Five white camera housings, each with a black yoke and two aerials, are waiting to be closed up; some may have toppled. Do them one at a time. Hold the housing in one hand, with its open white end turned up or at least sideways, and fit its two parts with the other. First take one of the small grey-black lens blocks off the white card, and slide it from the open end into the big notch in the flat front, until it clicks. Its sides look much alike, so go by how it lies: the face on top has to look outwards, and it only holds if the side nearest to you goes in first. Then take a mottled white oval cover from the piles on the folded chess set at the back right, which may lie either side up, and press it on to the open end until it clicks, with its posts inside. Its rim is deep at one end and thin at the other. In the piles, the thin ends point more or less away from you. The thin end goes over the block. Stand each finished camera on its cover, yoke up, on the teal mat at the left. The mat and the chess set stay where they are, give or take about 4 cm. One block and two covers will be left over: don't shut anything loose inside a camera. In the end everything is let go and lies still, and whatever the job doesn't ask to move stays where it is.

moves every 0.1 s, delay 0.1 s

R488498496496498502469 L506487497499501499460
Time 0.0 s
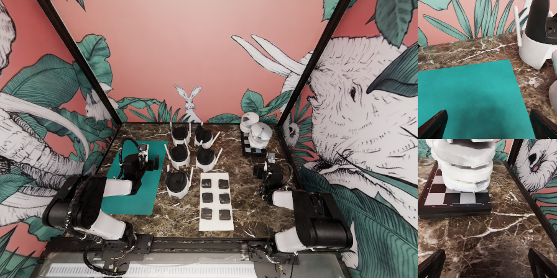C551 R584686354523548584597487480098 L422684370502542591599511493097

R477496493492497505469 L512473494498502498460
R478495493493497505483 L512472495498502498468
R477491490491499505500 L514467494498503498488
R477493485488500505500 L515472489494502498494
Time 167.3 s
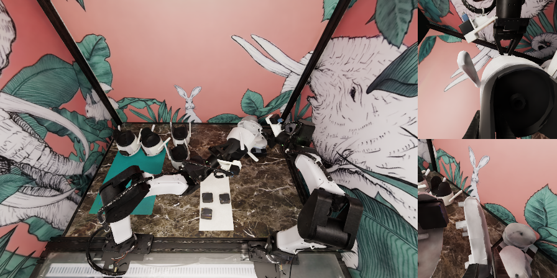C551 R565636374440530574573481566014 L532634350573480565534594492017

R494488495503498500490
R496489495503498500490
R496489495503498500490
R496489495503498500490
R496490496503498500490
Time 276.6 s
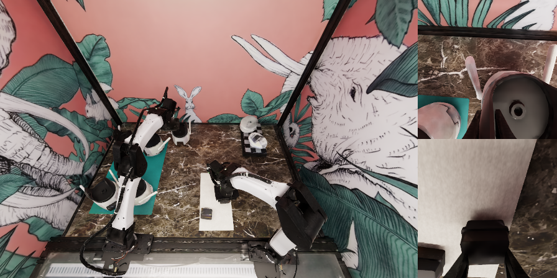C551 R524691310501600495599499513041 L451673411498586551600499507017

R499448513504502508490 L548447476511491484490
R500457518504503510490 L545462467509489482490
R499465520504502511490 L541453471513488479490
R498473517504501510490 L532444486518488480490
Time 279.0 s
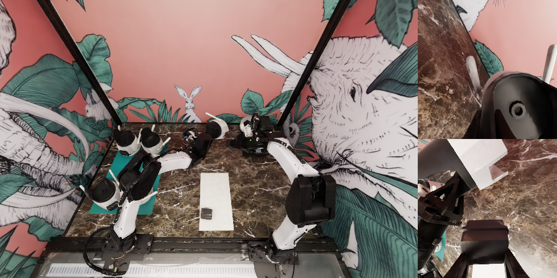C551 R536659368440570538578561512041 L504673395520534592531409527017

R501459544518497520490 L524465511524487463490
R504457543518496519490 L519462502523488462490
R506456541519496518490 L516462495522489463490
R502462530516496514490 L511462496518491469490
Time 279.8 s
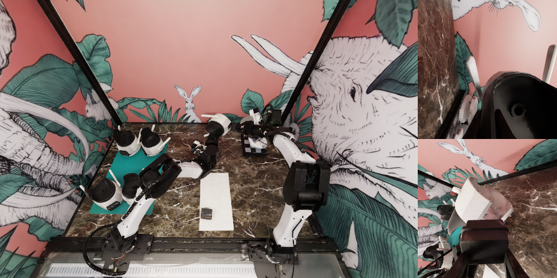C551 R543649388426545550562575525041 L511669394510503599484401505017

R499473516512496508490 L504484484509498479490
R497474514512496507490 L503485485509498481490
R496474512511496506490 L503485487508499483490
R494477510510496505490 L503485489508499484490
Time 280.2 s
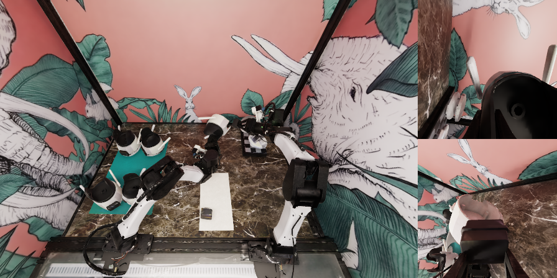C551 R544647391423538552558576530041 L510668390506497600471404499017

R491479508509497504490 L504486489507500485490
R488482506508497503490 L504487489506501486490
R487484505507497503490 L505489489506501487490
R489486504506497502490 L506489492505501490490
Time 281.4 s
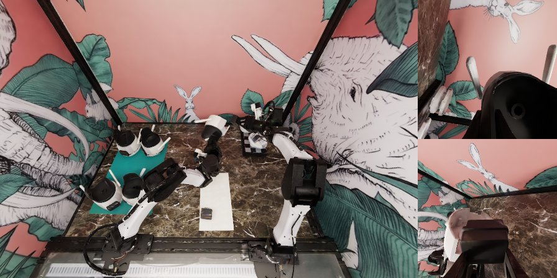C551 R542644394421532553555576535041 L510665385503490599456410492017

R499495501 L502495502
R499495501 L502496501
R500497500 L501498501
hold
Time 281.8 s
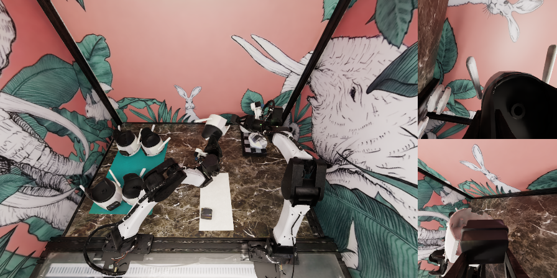C551 R541642394421531553554576537041 L511664385503489599455411492017

hold
hold
hold
hold
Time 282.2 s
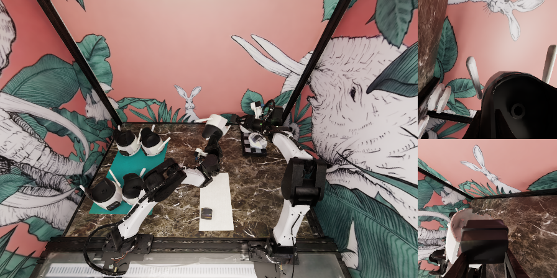C551 R541642394421530553554576537041 L511664385504489599455411492017

hold
R497500500
R494499500500500501490 L500499499500500499490
R493499500 L500499499
R492498501 L500499500
R492498501 L500498500
R494498502 L501498500
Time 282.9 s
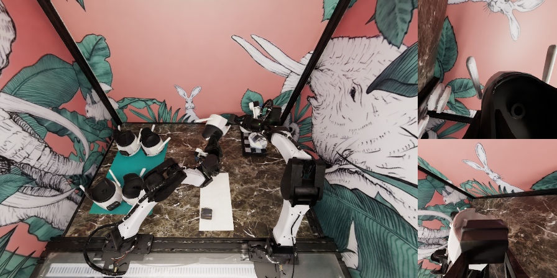C551 R539642394420530552553576538041 L511664385504489599455411492017

R494499501500500500490 L500499500
R494499501 L498499500500499499490
R494499501500500500490 L497499500
R493499501499500501490 L497500500499498500490
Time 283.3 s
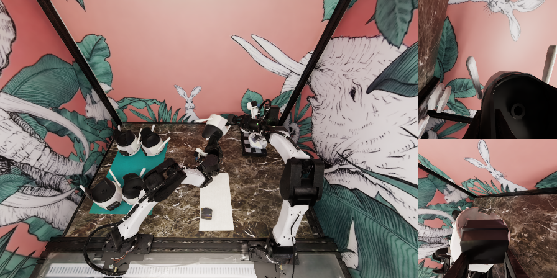C551 R536642393419530550552577538041 L511664385504489599455411492017

R493499500 L496501500
R494499501499501501490 L496502500499497500490
R494498501497501502490 L496502500499497501490
R493498500496501504490 L496503500498497501490
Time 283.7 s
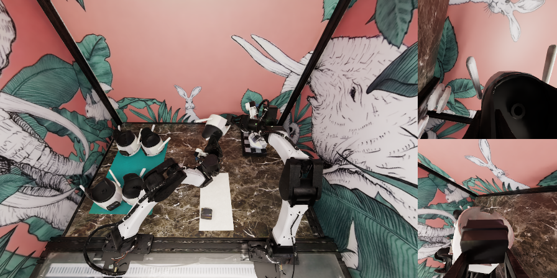C551 R534642393418530549551578537041 L511664385504489599454411492017

R493498499493502505490 L496503501498497501490
R492498499491502506490 L496503500499497501490
R492498498489502507490 L496502500499497501490
R491499498488503508490 L496502500499497501490
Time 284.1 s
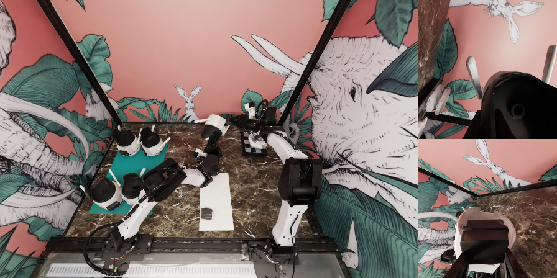C551 R533642393418530549548582530041 L510664385502490599454412492017

R491499498488503508490 L496502500499497501490
R490499497487503508490 L496501500499497501490
R490499498490502506490 L497500500499497501490
R489500498491502505490 L497500499500498500490
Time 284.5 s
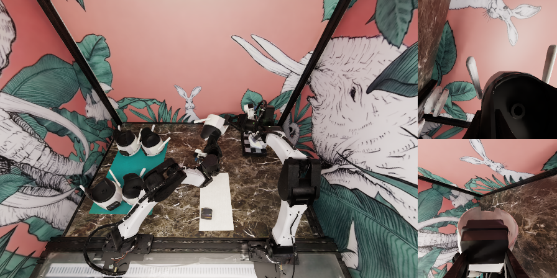C551 R531642392417529548542589519041 L509664385500489599453412491017

R490500499494502503490 L498499499
R490500498496501502490 L497499499500498500490
R491500497497500500490 L496499499500497501490
R491501497 L495499500500496501490
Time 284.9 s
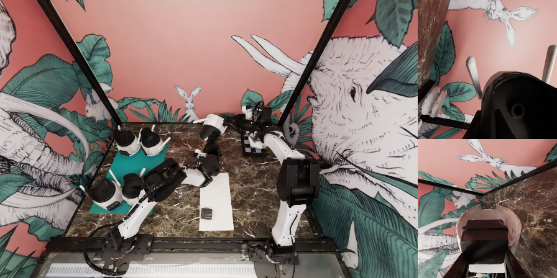C551 R528643392417530547540591513041 L508664385499489599451413490017

R493501497 L496499500500497501490
R493501497499499499490 L495499500500496501490
R493501496 L495499500500496501490
R492502495499498499490 L494499500500496500490
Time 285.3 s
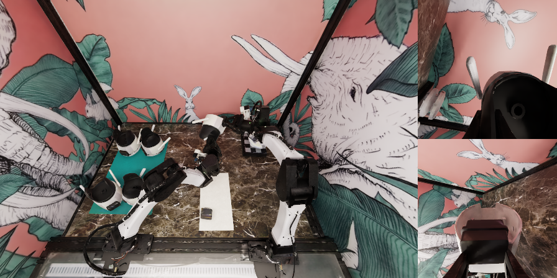C551 R526643391416530545540591513041 L507664385497489599451414489017

R492502495 L494499500500496500490
R494501496 L496499500
R495501496 L497499500
R495501495 L497499500
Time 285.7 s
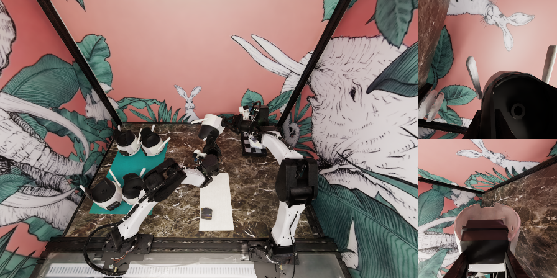C551 R525643391416531545540591512041 L507664385495489599451414488017

R496501496 L497499500
R496501496 L497499500
R496501496 L497499500
R497501496 L499499500
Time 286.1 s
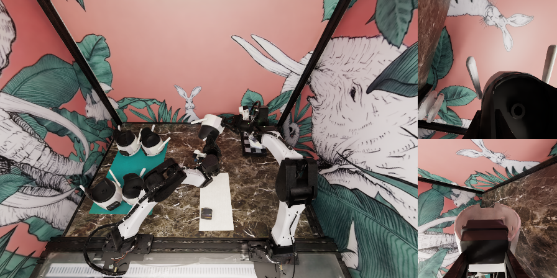C551 R525643391416531545540591513041 L506664385494489599451414488017

R497501496
R498500497
R500500498
R500500498
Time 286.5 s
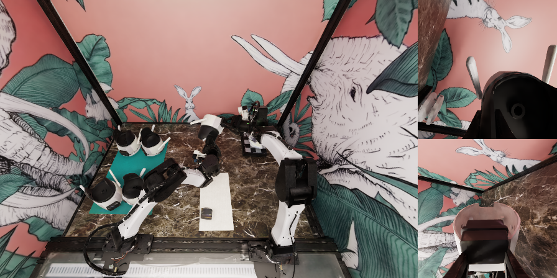C551 R524644390416531544541590513041 L506664385493489599451414487017

R500500498
R500500498
hold
R500500498
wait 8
R500500498 L500499500
R500500497500499500490 L500499500
R498502496499498500490 L500498500
R496504494497497500490 L501496500
R494507493496496501490 L502496500501501500490
R492508491496495501490 L503494500
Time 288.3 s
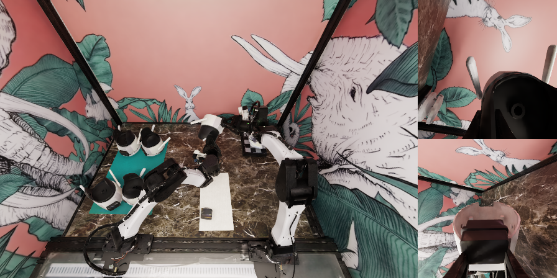C551 R524644390416532544541590513041 L506663385493489599451414487017

R491509490495495501490 L503493500502502499490
R489510489494494501490 L504492501502503499490
R488512487494493502490 L504490501502503498490
R486512486493493502490 L505488501503504497490
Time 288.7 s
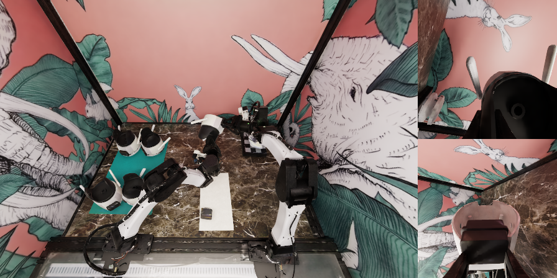C551 R524644390416532544541591512041 L506663385493489599453413487017

R485513485492493503490 L506487501503504497490
R483515484491492503490 L507485501503505497490
R482517482490491503490 L508484501504505497490
R481517480489491503490 L508483501504505497490
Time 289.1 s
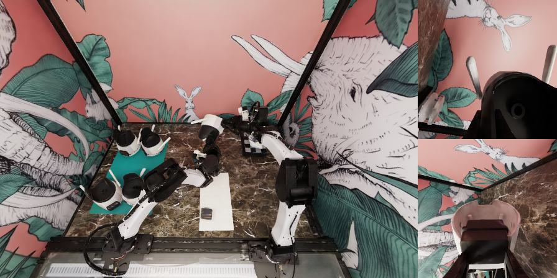C551 R524644389416532543541590512041 L506663385493489599453413487017

R479519478488490504490 L509481501504506496490
R478521476486490504490 L510480501505506496490
R477522475485489504490 L511478501505507496490
R475524473484488505490 L511477501505507496490
R474525471483488505490 L512475501506508496490
R473526469482487505490 L513474501506508496490
R471528467481486505490 L513473501506508495490
R470529465480486505490 L514471501507509495490
R469531463479485506490 L515469501507509495490
R467532461478484506490 L516468501507510495490
R466533459476484506490 L517466501508510495490
R465534458476483506490 L517466501508510495490
R464535456475483507490 L518464501508511495490
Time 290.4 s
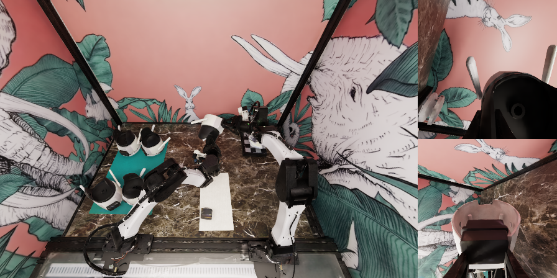C551 R524644389416532543542590513041 L506663385493489599453413487017

R462537454473482507490 L518462501509511495490
R461538452472481507490 L519461501509512494490
R500500500500500500490 L500500500500500500490
hold
R497501498
R496502497
R497502497498499500514
R497502497498499500514
R497502498499499500513
R501499504 L499501499
R506499509504504499500 L498502499
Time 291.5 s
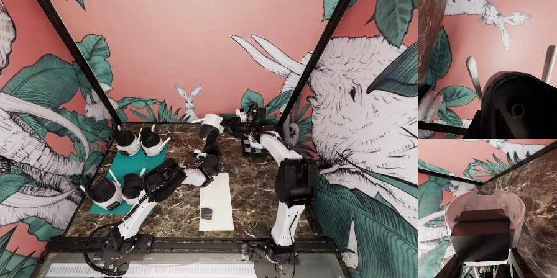C551 R521645386413533537539591511053 L507662385494488599452413487017

R507499510504504498500 L498503499
R520494503504504498500 L498503499
R532489497504504498500 L498502499
R531489495504504498500 L498503499
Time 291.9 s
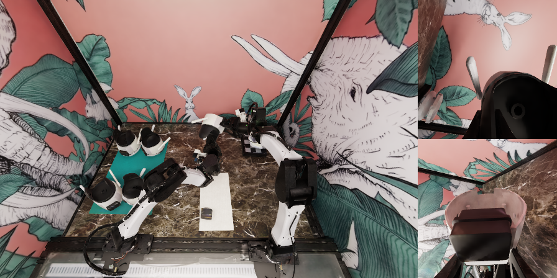C551 R522645386413533537539591511053 L507662385494488599452413487017

R538486493507504496500 L498503500
R540488490509503493500 L498503500
R539492489509502492500 L498503499
R538499496511503487500 L495495496501501505490
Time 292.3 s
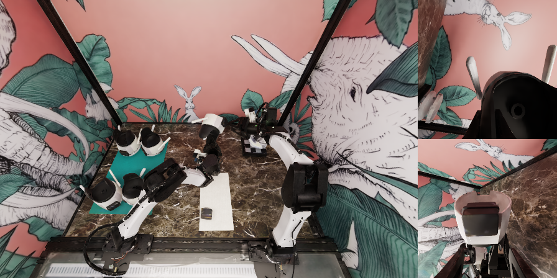C551 R533642383416534543543589513053 L507662385494488599452413487017

R533507502514504482500 L491487492502504509490
R527515509515505478500 L487474486504507515490
R526520514515506475500 L485455483508509516490
R527521519515507473500 L483438481512510515490
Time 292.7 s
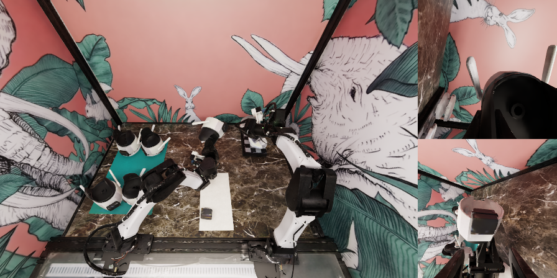C551 R541643383423540549556580522053 L505666382500491600465407491017

R527522521515508471500 L483433478515510515490
R526525522514508470500 L484440475515510517490
R525528523512507470500 L485448473515510519490
R523528524512507470500 L486454472515510520490
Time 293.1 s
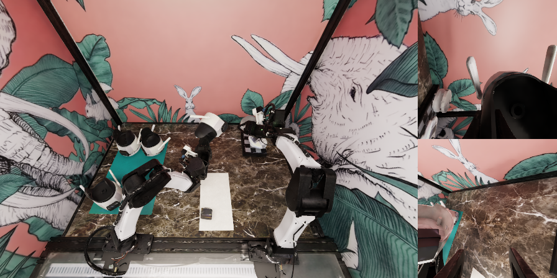C551 R547648386437551558575561527053 L500651375513482598481403485017

R521529526511506469500 L485455471515510519490
R521532527510506469500 L485456470516510519490
R521535527509506468500 L484456469517511518490
R521535526509506468500 L484459469518510518490
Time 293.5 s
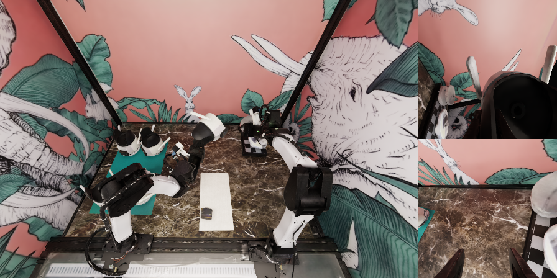C551 R550654391454560565588535530053 L495642366528477593500403476017

R521534525509507468500 L484462468518510518490
R520532525508507468500 L484467467518510518490
R520530525508507468500 L483470466518510518490
R519528524508507468500 L482475466518510518490
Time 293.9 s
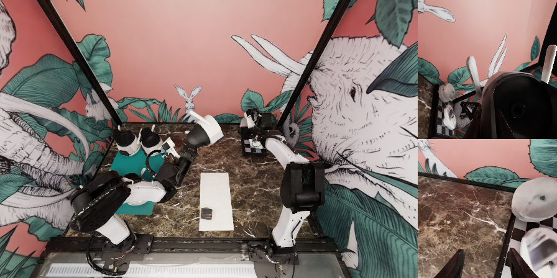C551 R552661395473566571595507530053 L489633356542470586515409461016

R519527522508507468500 L483480466518509518490
R518525521508506468500 L486486468517508517490
R517523521508506468500 L488491470515508516490
R515521521508506469500 L491494475513507513490
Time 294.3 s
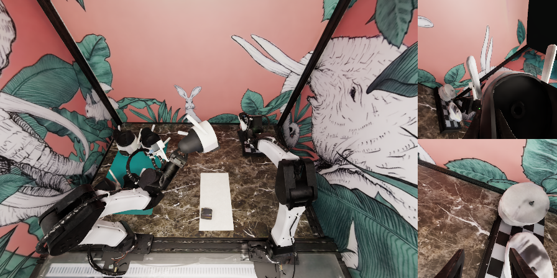C551 R553668399493566575593478528053 L483627346554465576526421445016

R514518520509506469500 L492496479510505511490
R512516519509506469500 L496496487519496521490
R512514519509506468500 L498497493528486532490
R510510519510506468500 L499498498537479541490
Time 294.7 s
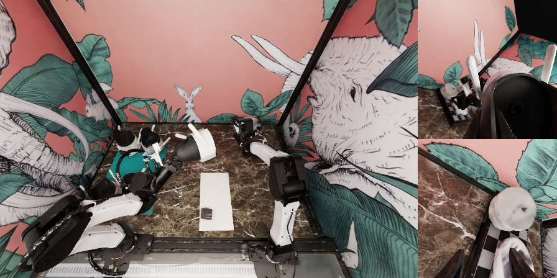C551 R553672402511560579583451526053 L482626340562464569536435433016

R509508519510507469500 L498499500541474545490
R508505518511507469500 L497498500544472547490
R507503517511507469500 L496497501545471548490
R507500516511507470500 L496497501546471549490
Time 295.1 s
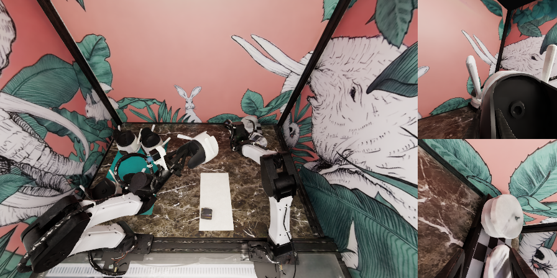C551 R552675406526549583565427522053 L483626339564465568569487429016

R506497515511508470500 L496498501546471549490
R506496513510509470500 L496497501546471549490
R504494512510510470500 L495497501546470549490
R503491510510512471500 L495497501540474542490
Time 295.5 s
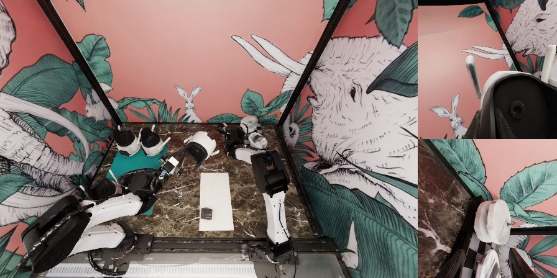C551 R550678409539534585541411517053 L484627339564465568574551456016

R503489508510513472500 L495497501534478535490
R504489504509514474500 L495497501522485522490
R505492501508515476500 L495497501513490513490
R507494498506515481500 L495497501507494505490
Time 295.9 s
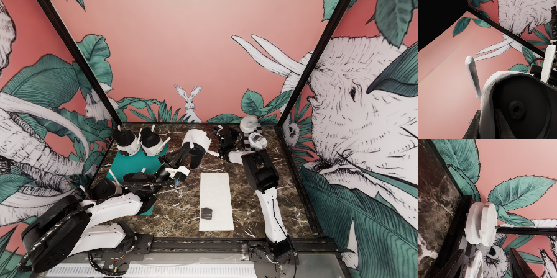C551 R547677411551517585515402511053 L484628339564466568556582488016

R507496496505514485500 L495497501504496502490
R508497496504511491500 L495496501502497500490
R508497498505509495500 L495496501501497499490
R508499499504507498500 L495495501501498498490
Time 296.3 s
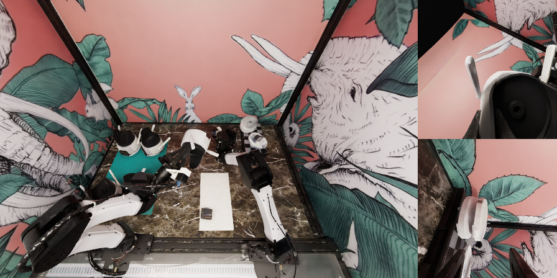C551 R547676410558507581500400508053 L484628339564466569552585493016

R508502500504506500500 L496495500
R507505501503505500500 L496496500
R506505501503505501500 L497496500
R505506501502504500500 L497496500
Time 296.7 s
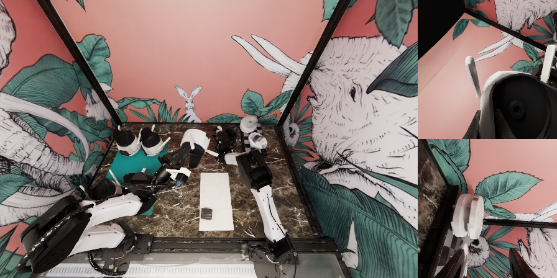C551 R547675410561504579499400506053 L483628339564466569552585493016

R505504500 L498496500
R503500500 L498497500
R501498500 L499498500
R500498501
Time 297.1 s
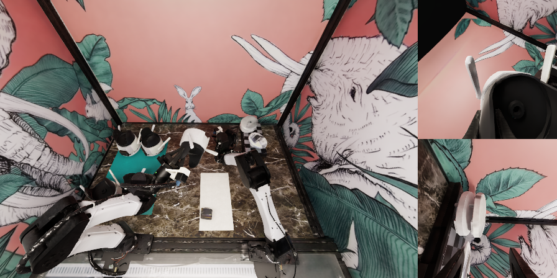C551 R548677410563503578499400505053 L483627339563465569553584494016

hold
hold
hold
hold
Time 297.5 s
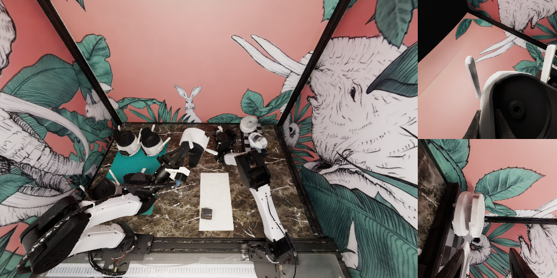C551 R548676410563503578499400504053 L482626339563464569554584495016

R500509508501496502481
R500516515502493503481
R500516514502493503489
R505513516501495502500
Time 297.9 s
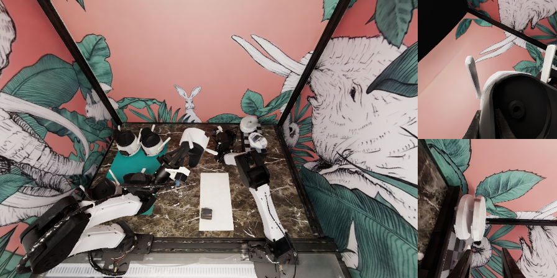C551 R548678412561503579500400504035 L482626339563464569554584494016

R508505517502496502500
R508499519503497503500
R508500517501497502500
R507504514
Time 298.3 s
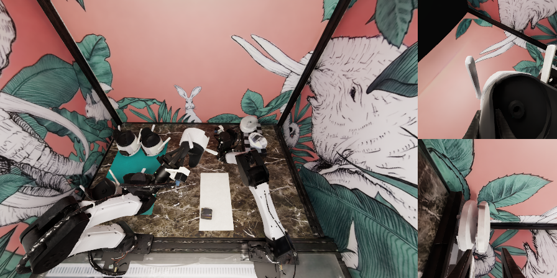C551 R551679417559502580501400502035 L482626339563464569554584494016

R503508509498498501500
R502509507498498501500
R503509507498498501500
R504508509
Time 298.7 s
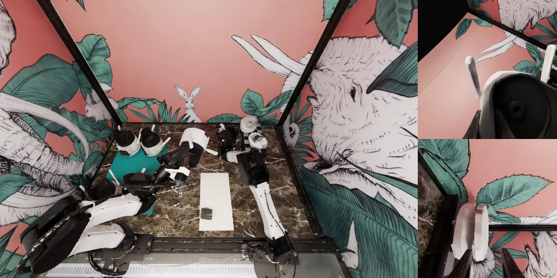C551 R552679419559502581501400501035 L482626339563464569554584494016

R506507510
R506507508
R504507505
R502507503
